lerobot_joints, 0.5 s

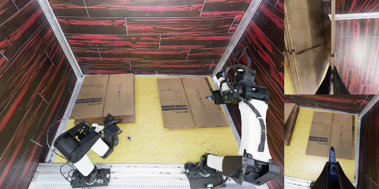R joints -20 71 86 -72 -14 -21, 283 -357 296, 57 5 -82, 9 -100 0, 18. L joints -39 96 10 74 -52 -99, 315 218 104, 96 23 -15, 15 1 99, 6. Camera -120 35 874, 61 -3 -79, -6 -100 -1
{"right_j1.pos": -19.7, "right_j2.pos": 71.5, "right_j3.pos": 86.4, "right_j4.pos": -72.1, "right_j5.pos": -13.6, "right_j6.pos": -20.5, "right_grip.pos": 19, "left_j1.pos": -39.1, "left_j2.pos": 96.4, "left_j3.pos": 10.2, "left_j4.pos": 73.5, "left_j5.pos": -51.6, "left_j6.pos": -98.9, "left_grip.pos": 6}

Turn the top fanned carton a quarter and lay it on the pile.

{"right_j1.pos": -19.7, "right_j2.pos": 71.5, "right_j3.pos": 86.4, "right_j4.pos": -72.1, "right_j5.pos": -13.6, "right_j6.pos": -20.5, "right_grip.pos": 0, "left_j1.pos": -37.9, "left_j2.pos": 85.2, "left_j3.pos": 12.2, "left_j4.pos": 42.0, "left_j5.pos": -44.3, "left_j6.pos": -106.3, "left_grip.pos": 21}
